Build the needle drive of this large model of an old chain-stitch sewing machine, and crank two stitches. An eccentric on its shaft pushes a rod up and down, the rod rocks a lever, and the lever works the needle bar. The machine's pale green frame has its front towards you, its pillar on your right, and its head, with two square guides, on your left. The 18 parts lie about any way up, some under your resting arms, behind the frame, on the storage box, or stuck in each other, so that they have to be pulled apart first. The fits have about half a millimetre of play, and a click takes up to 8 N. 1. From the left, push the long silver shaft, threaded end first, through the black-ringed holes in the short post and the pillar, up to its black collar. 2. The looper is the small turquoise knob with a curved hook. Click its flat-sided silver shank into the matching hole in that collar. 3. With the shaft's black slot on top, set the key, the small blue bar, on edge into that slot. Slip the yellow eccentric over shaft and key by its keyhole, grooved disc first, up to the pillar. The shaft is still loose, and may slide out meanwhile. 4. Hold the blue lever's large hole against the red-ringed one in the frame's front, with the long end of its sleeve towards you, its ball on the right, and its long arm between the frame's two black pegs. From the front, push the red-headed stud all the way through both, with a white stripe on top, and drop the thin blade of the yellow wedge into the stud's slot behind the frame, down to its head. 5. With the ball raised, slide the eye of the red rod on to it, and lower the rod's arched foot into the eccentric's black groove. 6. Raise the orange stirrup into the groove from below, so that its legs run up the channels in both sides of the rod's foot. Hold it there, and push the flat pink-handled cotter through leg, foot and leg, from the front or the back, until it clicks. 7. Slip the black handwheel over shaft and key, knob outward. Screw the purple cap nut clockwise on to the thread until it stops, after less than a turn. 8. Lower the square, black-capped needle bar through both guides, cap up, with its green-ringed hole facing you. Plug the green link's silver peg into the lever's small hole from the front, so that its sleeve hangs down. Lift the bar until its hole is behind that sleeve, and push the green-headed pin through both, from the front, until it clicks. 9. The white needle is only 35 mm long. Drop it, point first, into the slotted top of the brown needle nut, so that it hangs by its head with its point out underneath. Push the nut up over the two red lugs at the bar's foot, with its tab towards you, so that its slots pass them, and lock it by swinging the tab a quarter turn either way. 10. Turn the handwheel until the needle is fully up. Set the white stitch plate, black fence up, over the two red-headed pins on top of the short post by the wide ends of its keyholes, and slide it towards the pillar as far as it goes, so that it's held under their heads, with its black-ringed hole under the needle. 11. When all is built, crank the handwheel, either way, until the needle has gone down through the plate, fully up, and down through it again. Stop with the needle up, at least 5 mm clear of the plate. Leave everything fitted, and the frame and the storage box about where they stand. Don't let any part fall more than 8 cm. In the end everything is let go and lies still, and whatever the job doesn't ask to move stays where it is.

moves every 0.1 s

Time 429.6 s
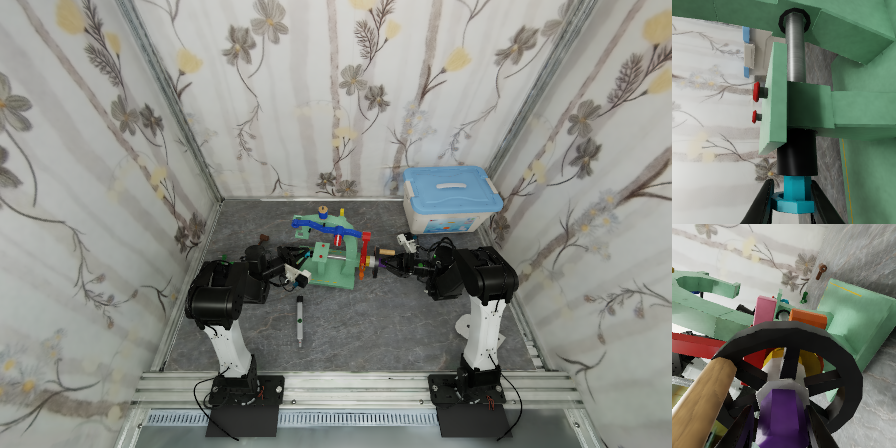C551 R537698368401500514504595531034 L476699379580517557497597477024

L502500498
L503500498
L503500498
R500502499 L502500498
